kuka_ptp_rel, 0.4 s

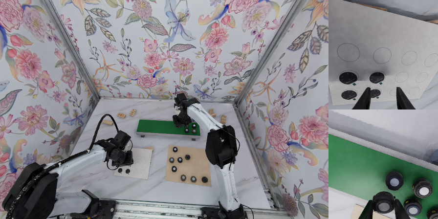R joints 24 131 117 -64 -3 6, 450 -94 89, 16 15 -97, 32 -94 -9, 30. L joints -25 81 41 -41 8 -33, 215 183 45, 11 -19 -98, 13 -97 21, 37. Camera -44 -36 809, 65 4 -76, 6 -100 -1

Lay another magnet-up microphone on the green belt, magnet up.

R: PTP_REL {A1 0.93, A2 1.21, A3 0.09, A4 0.28, A5 2.76, A6 -0.07}
R: GRIP(19.0)
L: PTP_REL {A1 -3.58, A2 3.02, A3 2.07, A4 -1.77, A5 -4.95, A6 -4.05}
L: GRIP(36.8)
